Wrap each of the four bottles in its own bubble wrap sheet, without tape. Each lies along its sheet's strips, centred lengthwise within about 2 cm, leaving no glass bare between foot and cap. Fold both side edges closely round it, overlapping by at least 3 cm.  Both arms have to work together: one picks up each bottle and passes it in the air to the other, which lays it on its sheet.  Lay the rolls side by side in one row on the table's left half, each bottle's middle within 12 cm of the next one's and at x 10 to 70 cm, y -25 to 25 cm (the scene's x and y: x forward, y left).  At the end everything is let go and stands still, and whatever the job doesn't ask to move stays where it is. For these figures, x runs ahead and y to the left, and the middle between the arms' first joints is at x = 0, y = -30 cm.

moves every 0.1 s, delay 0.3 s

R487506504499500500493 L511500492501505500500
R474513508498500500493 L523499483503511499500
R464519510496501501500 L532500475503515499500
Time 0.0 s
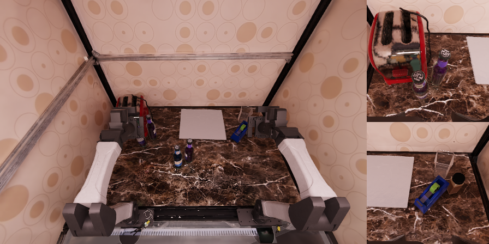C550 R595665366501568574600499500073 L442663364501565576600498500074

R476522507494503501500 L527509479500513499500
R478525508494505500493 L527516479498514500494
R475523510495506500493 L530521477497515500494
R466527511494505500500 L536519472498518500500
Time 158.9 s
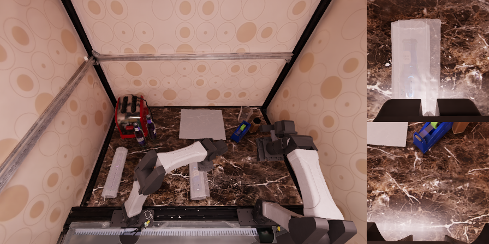C550 R598672331499591541600500504050 L530702328500597526600499505000

L497526500499501503500
L493527498498501504500
L491524497498500505500
L492520498498500505500
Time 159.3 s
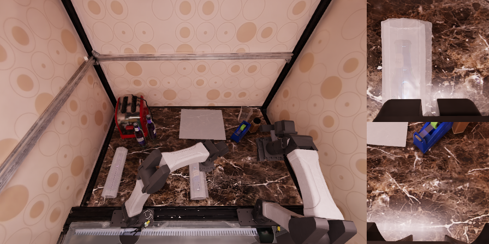C550 R598672331499591541600500504050 L532707329501596526600498505000

L500513499498501504500
L507507499498501504500
L508492500499500504514
L509475501500500501509
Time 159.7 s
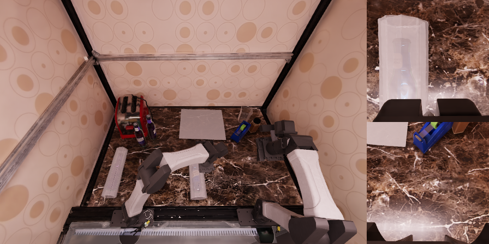C550 R598672331499591541600500504050 L531709329500597526600499505000

L504472503501500499518
L499478505501499499507
L491487503500499500520
L488489504501500499512
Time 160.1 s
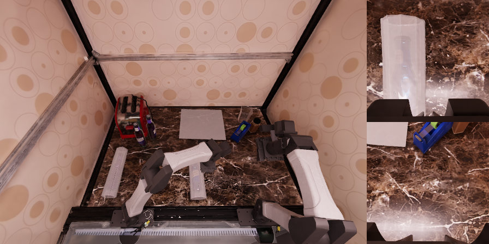C550 R598672331499591541600500504050 L532704328497597524600503504013

L485489505502500498520
L481489503501500499511
L480493504501500499519
L481496505501500500512
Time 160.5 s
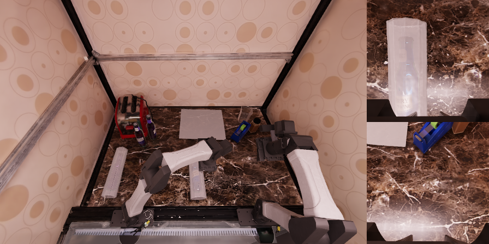C550 R598672331499591541600500504050 L531701327496597524600503503038

L483498504500500500507
L488498504
L488498504500500500512
L487497504500500500512
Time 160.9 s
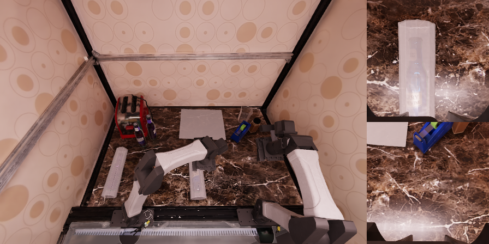C550 R598672331499591541600500504050 L527698327497597524600502504062

L486497503500500500506
L486497504
L489498503
L492499504
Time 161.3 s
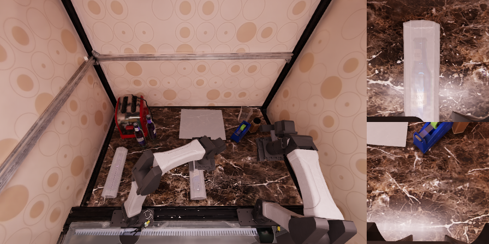C550 R598672331499591541600500504050 L524698327496597524600503504075

L494499503
L494500503
L494500503
L494500503
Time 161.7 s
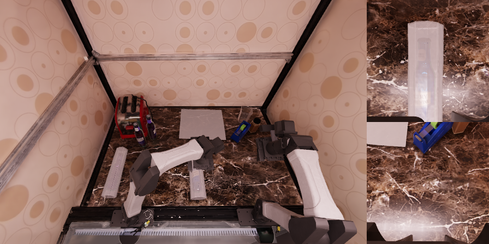C550 R598672331499591541600500504050 L523697327496597524600503504074

L495499503
L497499502
hold
hold
hold
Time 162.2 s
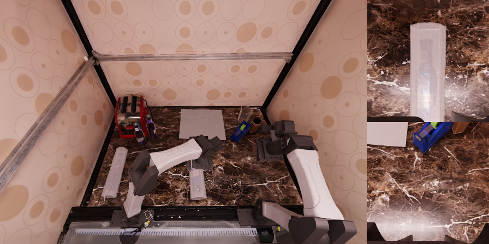C550 R598672331499591541600500504050 L522697328497597524600503504074

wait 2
L498508500
L496516500
L494521499
L495523499
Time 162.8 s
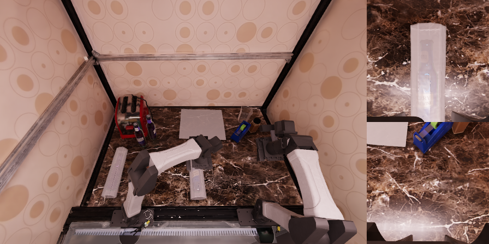C550 R598672331499591541600500504050 L522697328497597524600502504074

L497522499
L498522499
L498516499
L498516499
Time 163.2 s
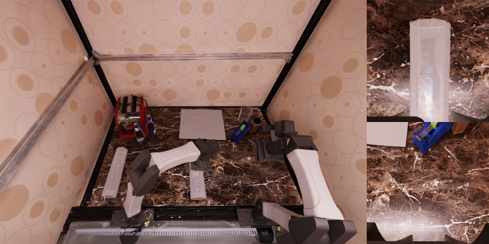C550 R598672331499591541600500504050 L520704328498597525600501504074

L499517500
L498517499
L497517498
L498517498
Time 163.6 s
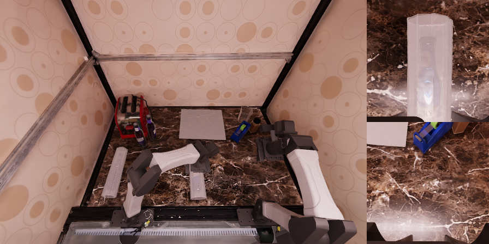C550 R598672331499591541600500504050 L520709328499597525600500504074

L498517498
L497518498499500503500
L497520498498500503500
L497520498498500503500
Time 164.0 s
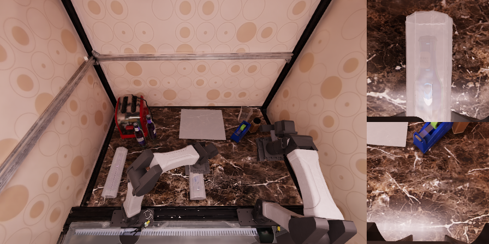C550 R598672331499591541600500504050 L520711328500597526600499504074

L497517498498500504500
L497515498498500504500
L497514498498500504500
L497514498498500504500
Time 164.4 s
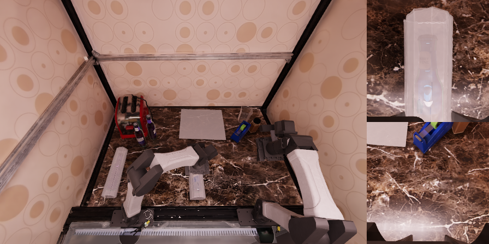C550 R598672331499591541600500504050 L520713328500596526600499504074

L497514498498500504500
L497514498498500504500
L498512498498500503500
L498509499
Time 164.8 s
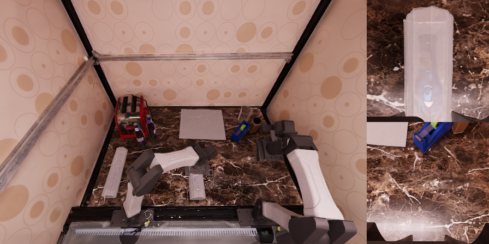C550 R598672331499591541600500504050 L520713328500597526600499504074

L499504500
hold
hold
hold
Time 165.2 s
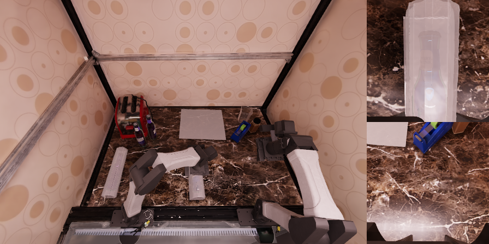C550 R598672331499591541600500504050 L520717327498597525600501504074

L500500500500500500494
L500500500500500500494
hold
hold
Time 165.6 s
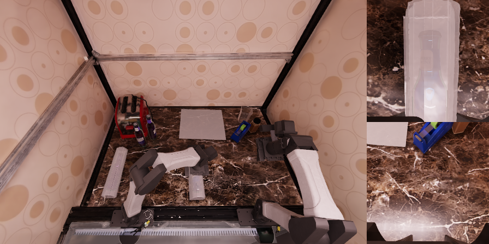C550 R598672331499591541600500504050 L520717327498597524600502504072

hold
hold
L501500500500500500496
L501499500500500500495
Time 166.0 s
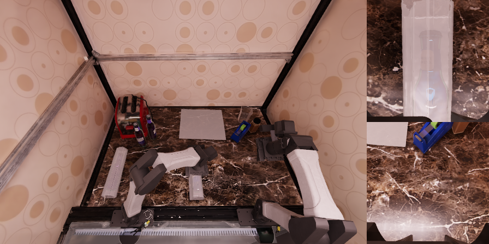C550 R598672331499591541600500504050 L520717327497597524600502504067

hold
hold
hold
hold
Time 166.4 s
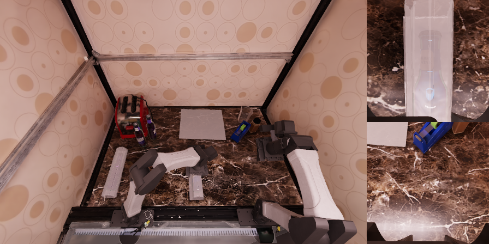C550 R598672331499591541600500504050 L520717327498597524600501504062

hold
hold
L500498501
L501496501
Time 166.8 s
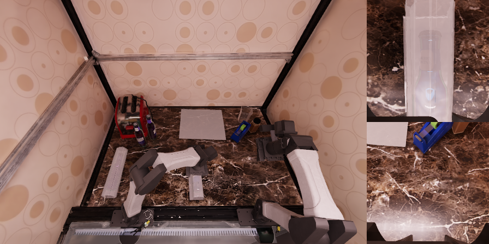C550 R598672331499591541600500504050 L520717327498597524600501504062

L501494501
L502493502
L503492502502500498500
L503491502
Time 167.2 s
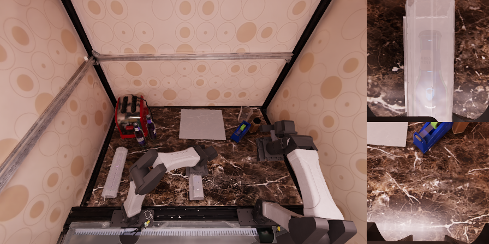C550 R598672331499591541600500504050 L520717327498597524600502504062

L501490501
L501489502
L502489502
L503489503502500497500
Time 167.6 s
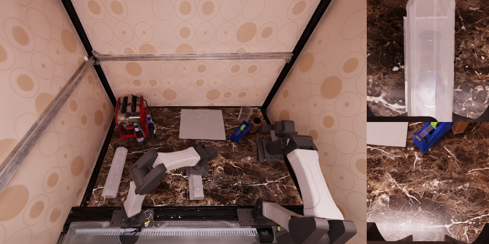C550 R598672331499591541600500504050 L520716327497597524600502504062

L503489503502500497500
L502489502
L502489502
L503489502502500497500
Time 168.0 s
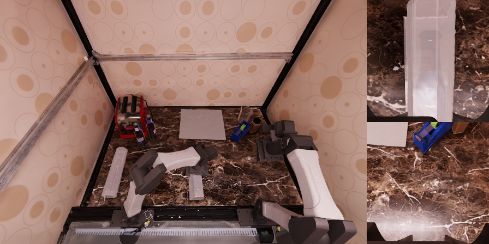C550 R598672331499591541600500504050 L520716327497597524600502504062

L503489502502500497500
L503490502
L502494502
L502497501
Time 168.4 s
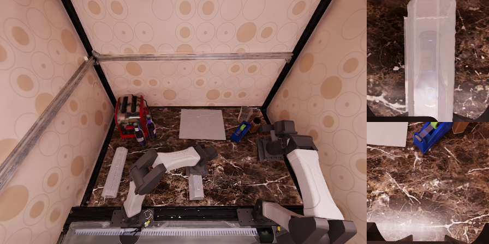C550 R598672331499591541600500504050 L520716327497597524600502504062

L502499501
L502499501
L501499501
hold
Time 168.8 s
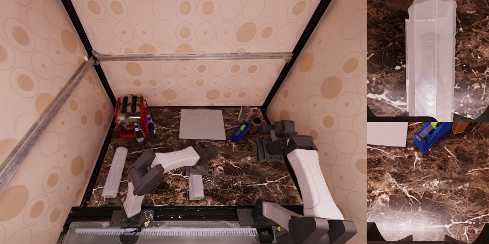C550 R598672331499591541600500504050 L520714327498597525600501504062

hold
hold
hold
hold
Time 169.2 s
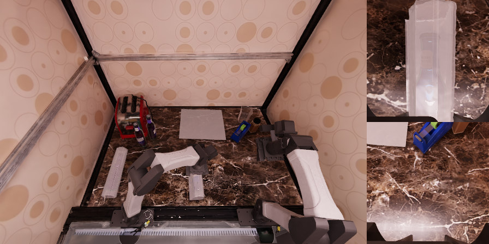C550 R598672331499591541600500504050 L520714327499597525600500504062

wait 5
L501501500500500500507
L501501500500500500507
L500500501
hold
hold
hold
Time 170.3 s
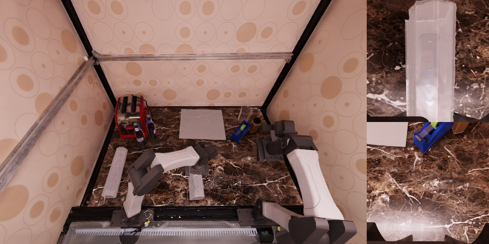C550 R598672331499591541600500504050 L520714327499597525600500504070

hold
hold
hold
hold
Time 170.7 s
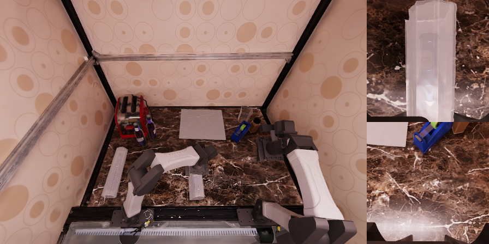C550 R598672331499591541600500504050 L520713327499597525600500504070

hold
L501493500501500498500
L501485501502500496500
L500473501502500498500
L499464501500500500500
L496464501499500502500
L494467502499500501500
L487480501499500498480
L483490500499500495480
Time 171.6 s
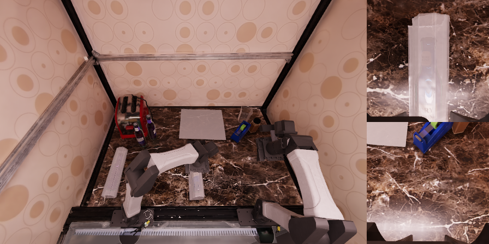C550 R598672331499591541600500504050 L520705328500597526600499504070

L478498496498501493475
L473507490496502494489
L472512488495502495473
L473512487495502495489
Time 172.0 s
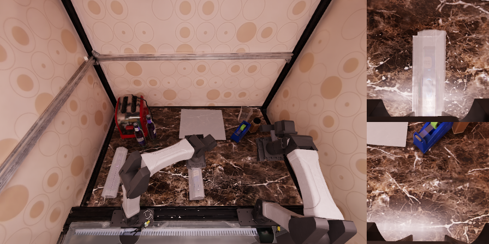C550 R598672331499591541600500504050 L518696330505596529600494505042

L476516487495503495477
L479519487495503495494
L484533486494503498500
L488543486494503501500
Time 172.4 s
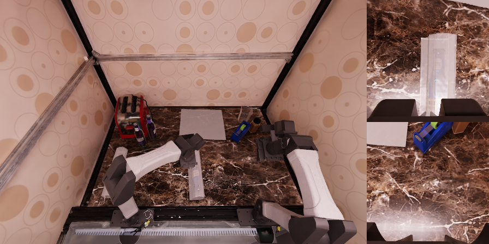C550 R598672331499591541600500504050 L511695330514594530599484505004

L490548486494502503500
L490546486493502504500
L489543487493501505500
L489541487493501505500
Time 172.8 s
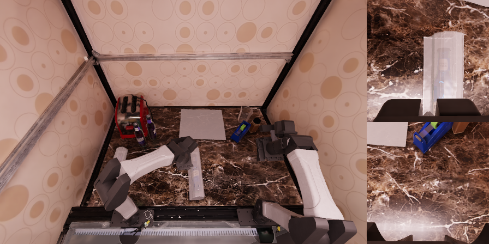C550 R598672331499591541600500504050 L509702330520593531597477504000

L489539487493501506500
L489535487493501506500
L489532487493501505500
L489531487493501505500
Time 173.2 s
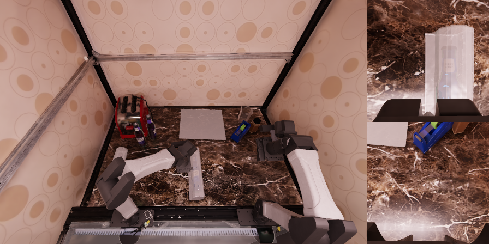C550 R598672331499591541600500504050 L509709330522592532597476503000

L489530486493501506500
L488530486493501506500
L488531486493501505500
L489530486493501505500
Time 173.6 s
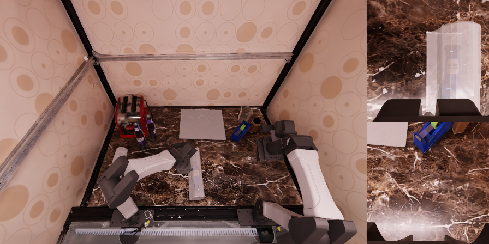C550 R598672331499591541600500504050 L509712330522592532597476503000

L488527486493501506500
L488525486493501506500
L489522487493501505500
L489522486493501505500
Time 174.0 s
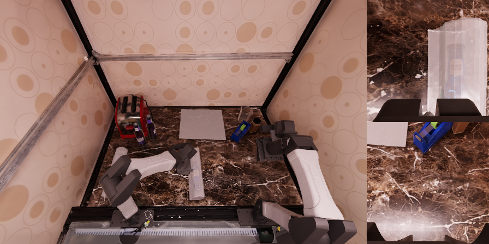C550 R598672331499591541600500504050 L509715330521592531597476503000

L489522487493501505500
L489522487493501505500
L490518489494501504500
L494510493497500502500
L496505496
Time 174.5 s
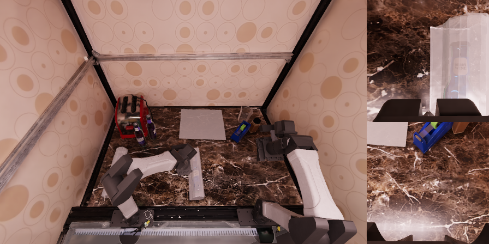C550 R598672331499591541600500504050 L508717329520594529598478504000

L496505496
L497505496
L496505496
L497505496
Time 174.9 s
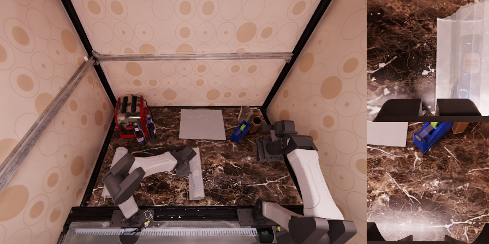C550 R598672331499591541600500504050 L507719328519595527598480504000

L497505496
L497505496
L496505496
L496505496
L496505496
L500504497
L503503497
L506502498
L508501500
L507501500
L507501500
L508499500
L509498500
L510497501
L510496500
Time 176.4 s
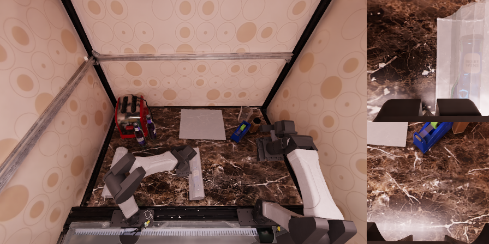C550 R598672331499591541600500504050 L507719328518595526598481504000

L511494501
L512493501
L513491501
L513490501
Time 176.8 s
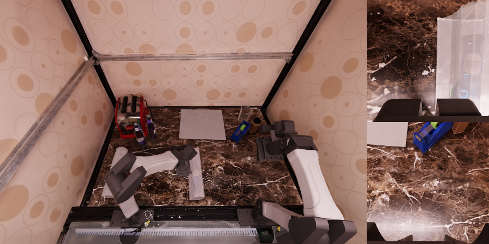C550 R598672331499591541600500504050 L507719328517595525598482504000

L514488501
L514486502
L515485504502500497500
L516483505502500497500
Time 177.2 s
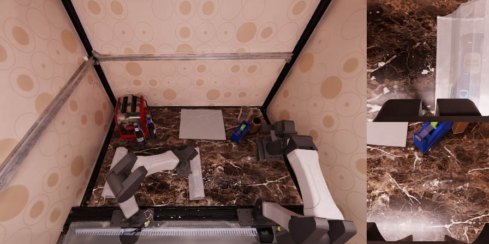C550 R598672331499591541600500504050 L507719327515596524598483504000

L515485505502500497500
L515486505502499497500
L510486504502499497500
L507484504502499497500
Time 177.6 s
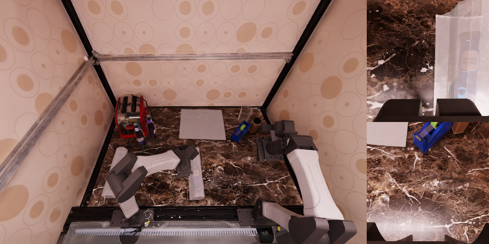C550 R598672331499591541600500504050 L508718327515596524599484504000

L505481504503500497500
L503478505503500496500
L504463506504500495500
L506448506504500495500
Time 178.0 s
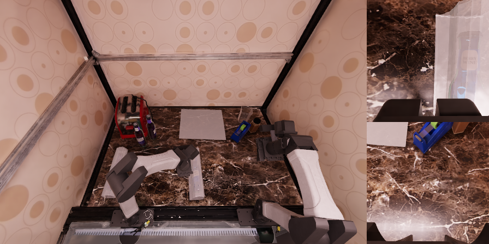C550 R598672331499591541600500504050 L507718327514596523599485504000

L513436511506500494500
L519432515508500493500
L528443513507500497500
L533456510506500501500
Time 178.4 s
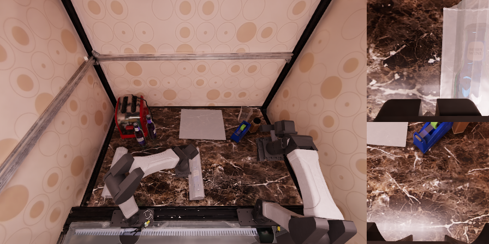C550 R598672331499591541600500504050 L505713324510598519599489504000

L535469509506499503500
L530483507505498505500
L524487507505497505500
L522486508506497504500
